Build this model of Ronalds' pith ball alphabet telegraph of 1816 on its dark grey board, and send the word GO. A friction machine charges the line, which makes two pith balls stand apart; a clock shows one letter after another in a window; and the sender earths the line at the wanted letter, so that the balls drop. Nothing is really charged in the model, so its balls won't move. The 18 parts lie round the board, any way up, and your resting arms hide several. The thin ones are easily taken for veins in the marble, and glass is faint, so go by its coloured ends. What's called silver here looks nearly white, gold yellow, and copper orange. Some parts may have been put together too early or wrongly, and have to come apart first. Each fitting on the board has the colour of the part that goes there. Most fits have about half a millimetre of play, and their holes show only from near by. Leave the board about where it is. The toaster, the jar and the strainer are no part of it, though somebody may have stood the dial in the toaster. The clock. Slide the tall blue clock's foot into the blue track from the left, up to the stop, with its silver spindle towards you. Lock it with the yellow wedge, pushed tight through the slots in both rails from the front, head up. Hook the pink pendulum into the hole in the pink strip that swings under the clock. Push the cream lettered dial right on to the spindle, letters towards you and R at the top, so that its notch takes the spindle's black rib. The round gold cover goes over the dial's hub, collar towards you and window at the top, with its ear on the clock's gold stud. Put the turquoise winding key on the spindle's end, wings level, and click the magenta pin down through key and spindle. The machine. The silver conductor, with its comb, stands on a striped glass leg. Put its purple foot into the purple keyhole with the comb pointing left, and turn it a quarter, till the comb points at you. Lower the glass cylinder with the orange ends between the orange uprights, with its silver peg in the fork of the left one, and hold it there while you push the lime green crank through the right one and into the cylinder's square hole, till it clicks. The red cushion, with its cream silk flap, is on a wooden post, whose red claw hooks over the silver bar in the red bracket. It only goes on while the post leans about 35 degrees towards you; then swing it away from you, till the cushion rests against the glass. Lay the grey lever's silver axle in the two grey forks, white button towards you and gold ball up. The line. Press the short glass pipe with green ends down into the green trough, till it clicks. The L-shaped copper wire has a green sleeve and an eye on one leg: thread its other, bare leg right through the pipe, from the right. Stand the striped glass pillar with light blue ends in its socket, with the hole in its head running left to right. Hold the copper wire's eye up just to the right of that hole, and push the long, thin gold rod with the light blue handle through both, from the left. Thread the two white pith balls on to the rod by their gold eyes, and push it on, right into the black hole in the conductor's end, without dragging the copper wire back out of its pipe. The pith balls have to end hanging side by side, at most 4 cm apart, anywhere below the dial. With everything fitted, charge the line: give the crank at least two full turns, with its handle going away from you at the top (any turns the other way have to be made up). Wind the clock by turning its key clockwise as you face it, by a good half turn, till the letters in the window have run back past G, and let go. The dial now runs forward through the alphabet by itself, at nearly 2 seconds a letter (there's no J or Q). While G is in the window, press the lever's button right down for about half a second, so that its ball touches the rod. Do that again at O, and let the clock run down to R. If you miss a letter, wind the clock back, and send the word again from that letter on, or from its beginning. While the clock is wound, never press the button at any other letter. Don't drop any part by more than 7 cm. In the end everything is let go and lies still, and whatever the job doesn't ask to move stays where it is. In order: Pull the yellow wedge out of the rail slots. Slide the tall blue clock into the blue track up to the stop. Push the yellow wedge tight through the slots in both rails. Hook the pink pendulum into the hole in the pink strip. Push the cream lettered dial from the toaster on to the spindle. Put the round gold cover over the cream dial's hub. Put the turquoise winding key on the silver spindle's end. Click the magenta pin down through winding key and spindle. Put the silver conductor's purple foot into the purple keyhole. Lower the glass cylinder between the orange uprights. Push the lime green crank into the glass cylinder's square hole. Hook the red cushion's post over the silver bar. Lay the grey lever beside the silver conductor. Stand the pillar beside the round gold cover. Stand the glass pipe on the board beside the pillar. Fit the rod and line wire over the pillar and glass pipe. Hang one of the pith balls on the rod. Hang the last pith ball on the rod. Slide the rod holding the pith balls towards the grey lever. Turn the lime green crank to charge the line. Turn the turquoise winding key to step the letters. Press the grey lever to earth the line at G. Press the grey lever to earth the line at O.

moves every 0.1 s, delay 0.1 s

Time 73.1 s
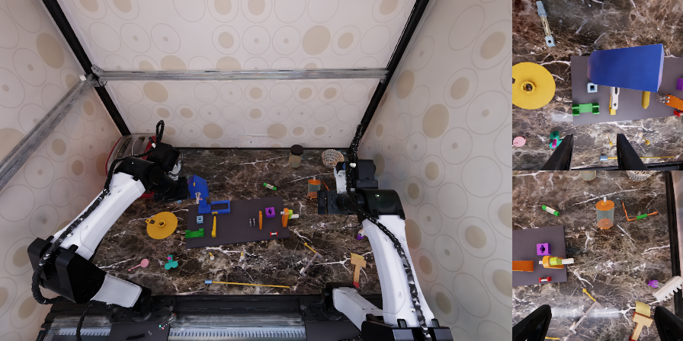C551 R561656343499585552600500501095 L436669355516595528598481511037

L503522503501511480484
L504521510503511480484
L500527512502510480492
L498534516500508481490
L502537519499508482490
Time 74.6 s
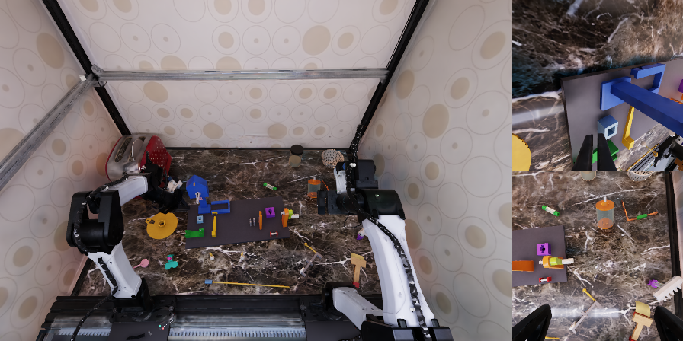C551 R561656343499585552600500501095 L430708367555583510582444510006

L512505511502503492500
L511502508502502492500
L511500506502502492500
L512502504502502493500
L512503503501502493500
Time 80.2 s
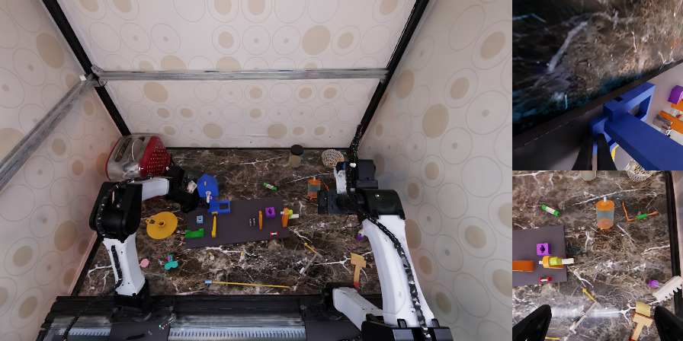C551 R561656343499585552600500501095 L448716373564577507576436508006

L509500503
L508500503
L509500503
L509499504
L511499504
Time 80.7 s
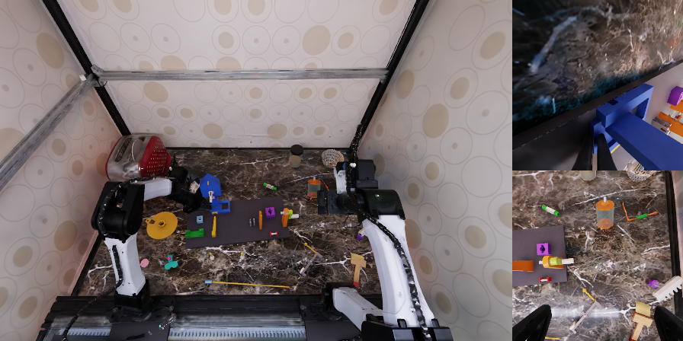C551 R561656343499585552600500501095 L451716373564577507576436508006

L509499504
L509499505
L509499505
L510499506
L509499506
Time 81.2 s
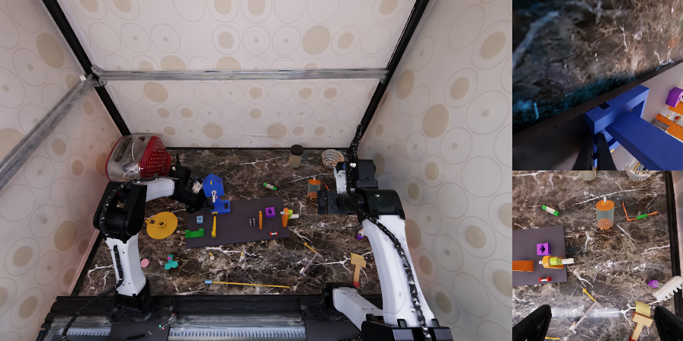C551 R561656343499585552600500501095 L454716373564577507576436509006

L509499506
L510499506
L511499506
L510499506
L507499505
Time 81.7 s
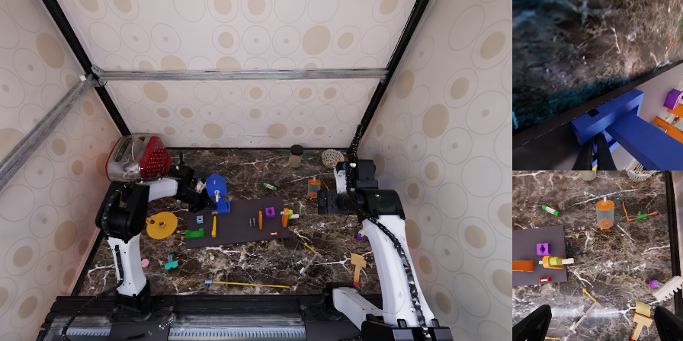C551 R561656343499585552600500501095 L457716373564577507576436509006

L504499504
L503499504
L503499504
L503499504
L502499504
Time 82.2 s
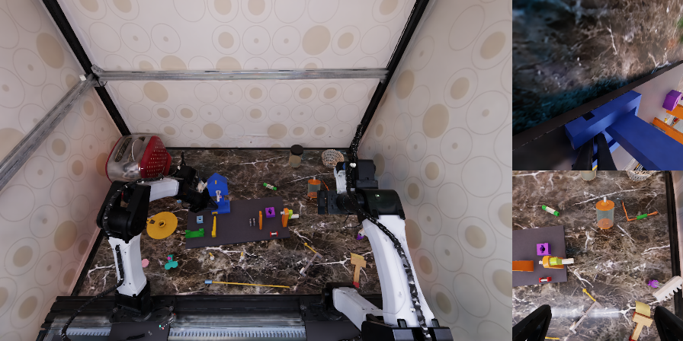C551 R561656343499585552600500501095 L457716373564577507576436509006

L502499503
L502499503
L494496503
L489493503
L485492503
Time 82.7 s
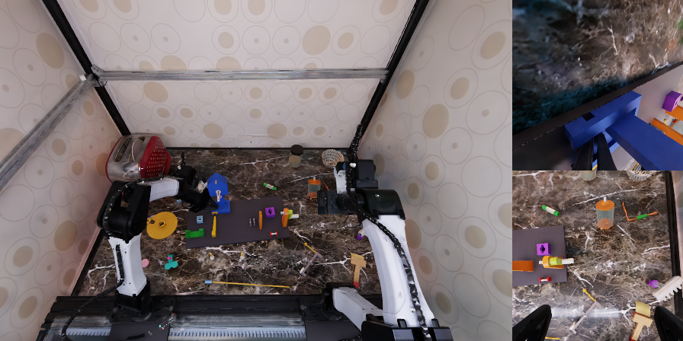C551 R561656343499585552600500501095 L458716373563577507576436510006

L480485500
L473480497
L477481495
L486482495
L494482496503502499500
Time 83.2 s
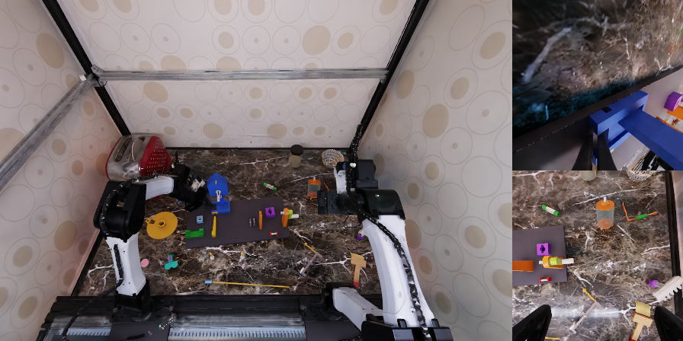C551 R561656343499585552600500501095 L452715374562578507577437512006

L497482497503502499500
L497482497503501499500
L497482498503501498500
L497485498503501499500
L497493498
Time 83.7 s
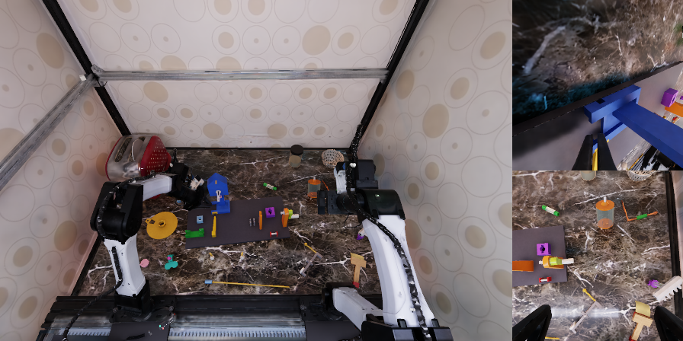C551 R561656343499585552600500501095 L451712374563578508577437509006

L498500497
L499503497
L500503498
L500503498
L500503498
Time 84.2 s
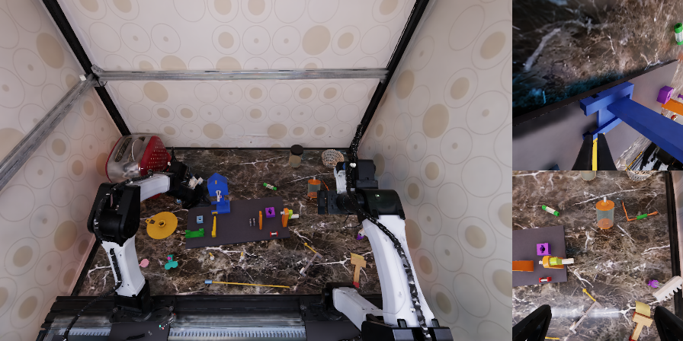C551 R561656343499585552600500501095 L451710374563577508577436508006

L499503498
L499503499
L500502500
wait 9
R490503503504495497482 L489490495505503501500
R480507506508489495482 L478479491511506503500
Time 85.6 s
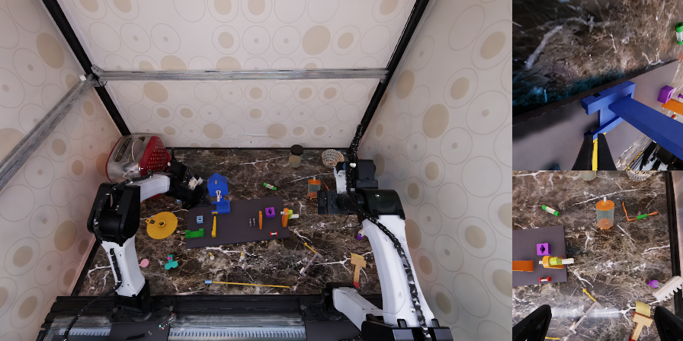C551 R561656343499585552600500502091 L450710373563577508577436509006

R461516505512483493475 L464462482522509505500
R449520505515481492484 L455446477533512507500
R439522505516479492479 L454442471540514509500
R437520507517480493487 L456447468542516511500
R437520508517482494482 L461457465542517512500
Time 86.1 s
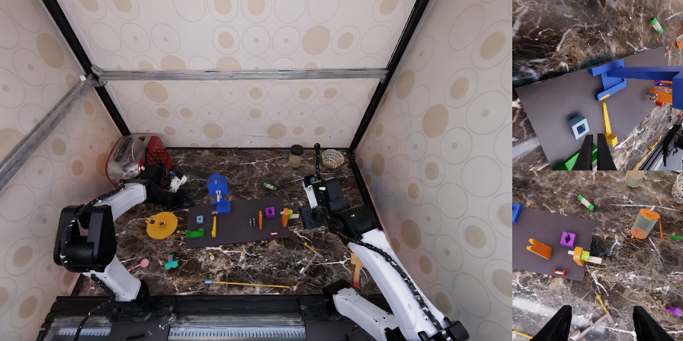C551 R541667340488581558594491533053 L436695364561575525579441484006

R435519508517482495488 L465462464541518512500
R433519508517482496483 L470463462542519511500
R431519507517481497488 L473462461542520510500
R430520506517480497483 L475463462541519509500
R429519505517478497489 L477463463539518509500
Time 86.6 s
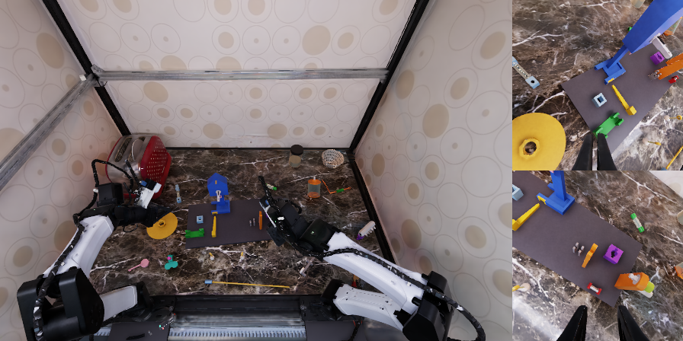C551 R513680337474575561576477560025 L420680349557563553580470449006

R428519505517478497485 L481471471532514508500
R427520504517477497491 L485477478526511506500
R427521503517477498488 L496485486517509503500
R427523502517476498493 L502489492511507502500
R429526503516477498500 L507491496507506501500
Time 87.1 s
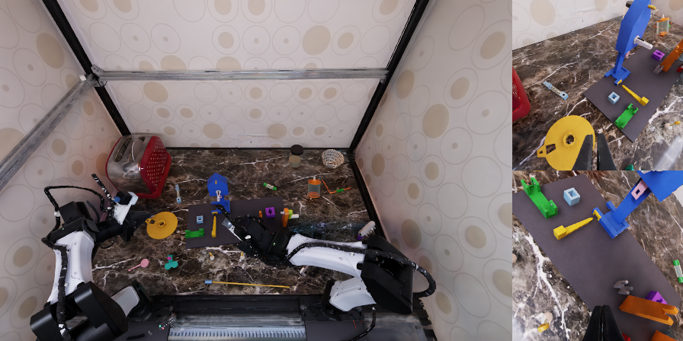C551 R486694335461570559550462578000 L409672341557548566577496437006

R429527503515476498500 L506493498504504500500
R432524505514478500500 L505493498503503499500
R435521506513479502500 L504494498503502499500
R451520508510484502500 L503494499
R465520509507488501500 L502495500
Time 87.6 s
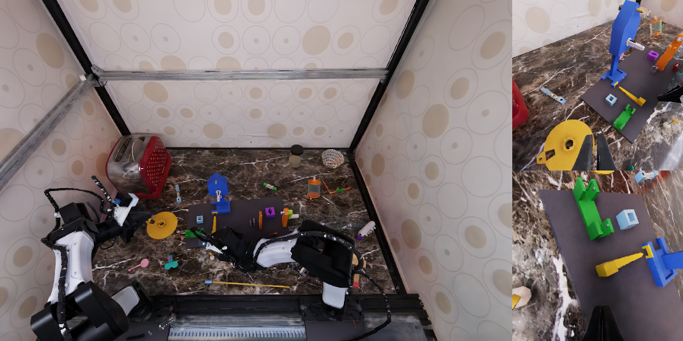C551 R465712336452568555523449583000 L411671340559546566575499434006

R478509507505493502500 L501497500
R485500506503496503500 L500498500
R491498503502498502500
R493498503
R494499503
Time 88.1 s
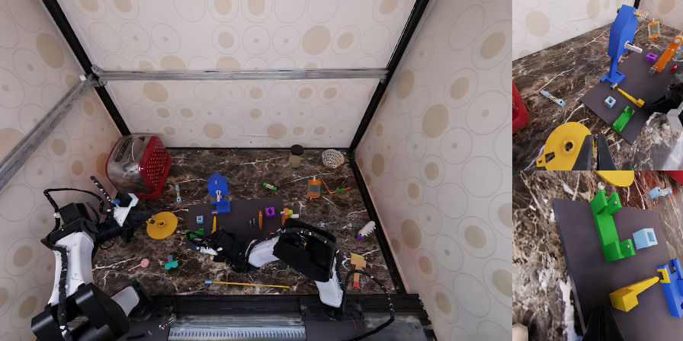C551 R459716337448566554516446582000 L411671340560545566574499433006

R495499503
R496500502
R498500501
R499499501
hold
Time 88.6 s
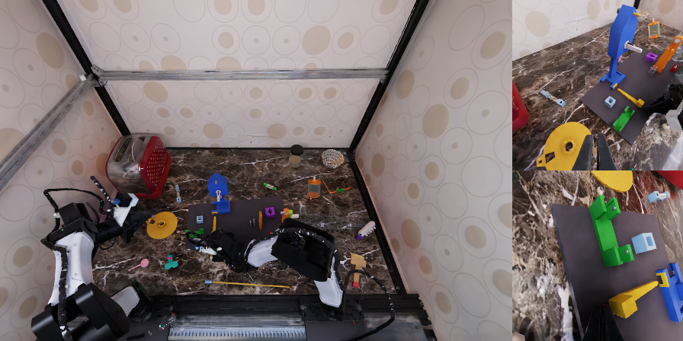C551 R458716337446565554517445582000 L411671340560545566574499433006

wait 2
R500500503
R500500506
R500500508
R500502508
R500502507
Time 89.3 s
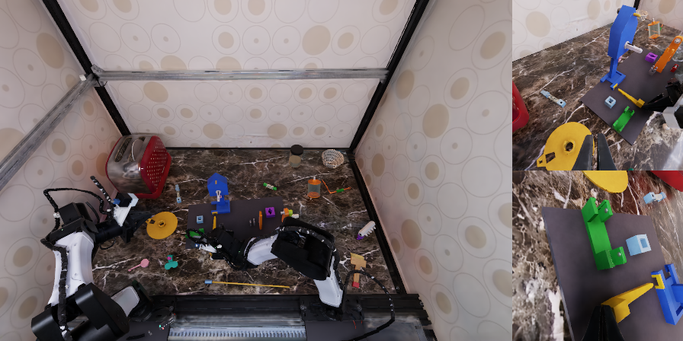C551 R457715339446564555518445582000 L411670340560545566574500433006

R500502506
R500501506
R500501507
R500502507
R500503507
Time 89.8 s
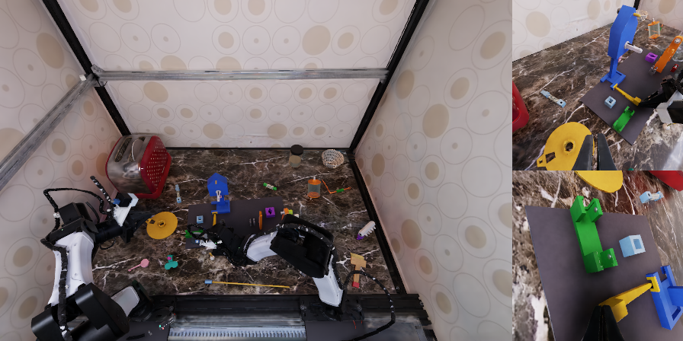C551 R457715343446564555518445582000 L411670340560545566574500433006

R500503507
R500503506
R500502506
R500503506
R501503506
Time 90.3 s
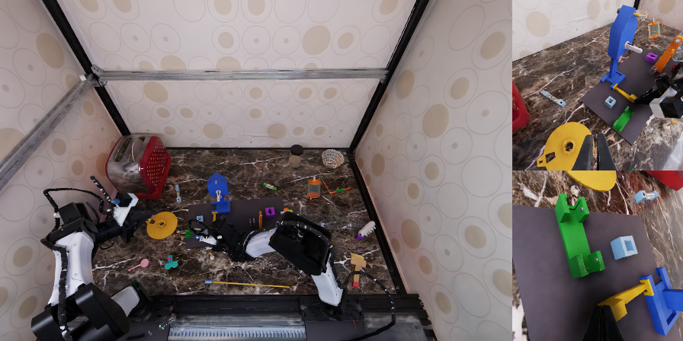C551 R456715346446563555518445581000 L411670340560545566574500433006

R502504506
R502505506
R501505505
R501505505
R502505505
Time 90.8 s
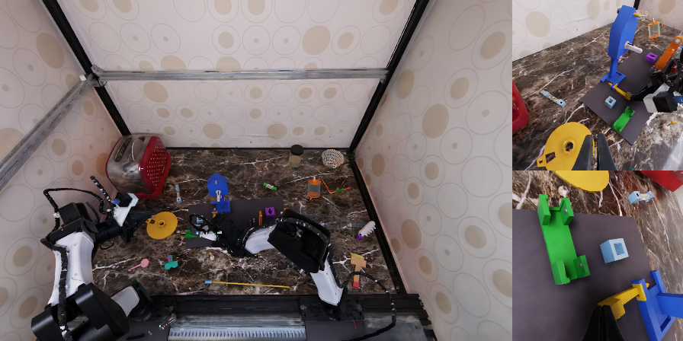C551 R456714350445563556519444581000 L411670340560545566574500433006

R502506505
R503506505
R503506505498499498500
R503506504498499498500
R502506505498499498500
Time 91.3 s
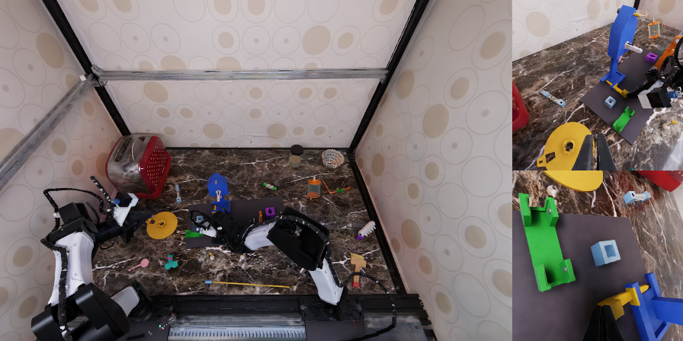C551 R456714353445562556519444581000 L411670340560545566574500433006

R501506505
R501506504499499497500
R502506505499499497500
R502506505498499497500
R502506505498499497500
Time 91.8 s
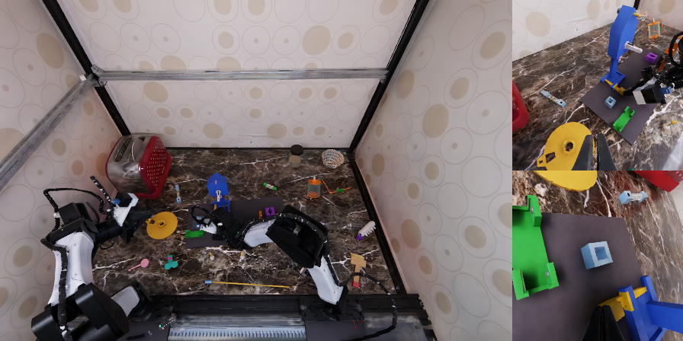C551 R455714356445562556519444581000 L411670340560545566574500433006

R502506505498499497500
R502507504498499497500
R502507503498499497500
R503507505
R503505508
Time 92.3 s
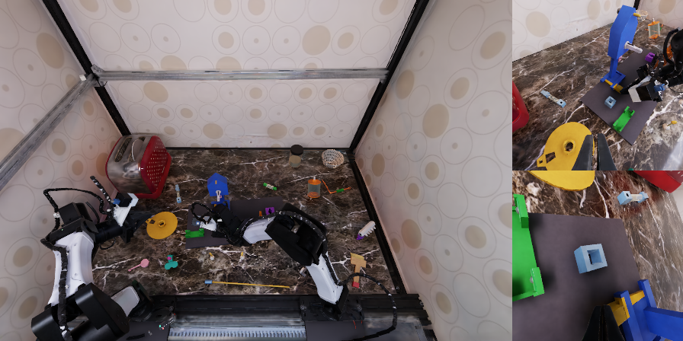C551 R454714358444563554517445582000 L411670340560545566574500433006

R504504510
R504503509
R505502509500503499500
R506501509501503499500
R506501509501503499500
